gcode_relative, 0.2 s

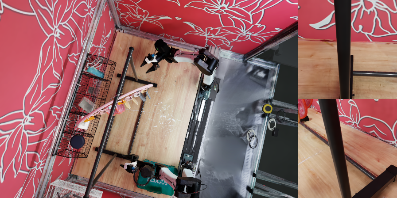R 462 -278 146, 58 79 -19, 79 -60 -8, 55. L 432 339 136, 98 5 -19, 5 -100 1, 55. Camera 350 20 1314, 3 -9 -100, -96 -27 0

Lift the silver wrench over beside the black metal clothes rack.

T1 G91 G1 X-38.3 Y-28.8 Z-9.4 A-4.9 B10.3 C-8.4 S54.5
T2 G91 G1 X-37.6 Y-14.5 Z6.3 A-0.2 B7.3 C-0.4 S55.2
